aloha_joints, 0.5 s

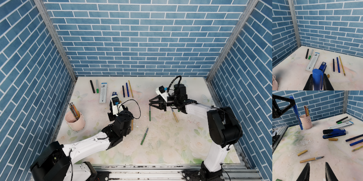R joints 16 107 64 12 -66 -19, 382 -37 168, 9 97 -22, 98 -13 -18, 25. L joints -47 73 37 25 -69 -11, 325 179 249, 93 36 -7, 36 -93 1, 16. Camera -120 73 888, 64 -2 -77, -1 -100 1
[-0.826, 1.281, 0.651, 0.434, -1.199, -0.199, 0.18, 0.286, 1.871, 1.113, 0.210, -1.144, -0.326, 0.27]

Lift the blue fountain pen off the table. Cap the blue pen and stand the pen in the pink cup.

[-0.537, 0.944, 0.723, -0.344, -1.044, -0.500, 0.00, 0.231, 1.750, 1.145, -0.481, -0.666, -0.394, 0.26]
